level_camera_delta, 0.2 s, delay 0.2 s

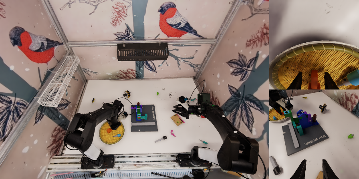R 265 704 404, -77 52 36, 42 0 91, 25. L -163 847 341, -6 100 -4, 60 1 -80, 37. Camera 883, -1 77 64, 100 1 0

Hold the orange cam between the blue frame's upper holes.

R500500500500500500501 L498506495499500500499
